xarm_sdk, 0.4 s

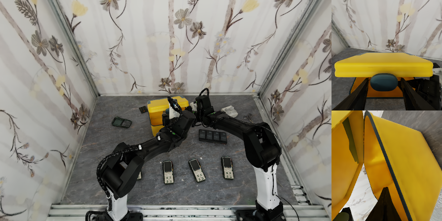R 482 18 125, 40 73 -55, -27 -48 -83, 0. L 451 64 207, 93 17 -33, 18 -98 -2, 65. Camera -100 94 904, 63 0 -78, -2 -100 -2
right.set_servo_cartesian([482.5, 17.6, 124.9, -123.5, 0.3, -29.0])
right.set_gripper_position(0)
left.set_servo_cartesian([451.0, 63.9, 207.5, -177.0, -70.8, 7.4])
left.set_gripper_position(581)

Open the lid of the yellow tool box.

left.set_servo_cartesian([451.9, 65.6, 207.4, -178.7, -71.0, 9.2])
left.set_gripper_position(533)
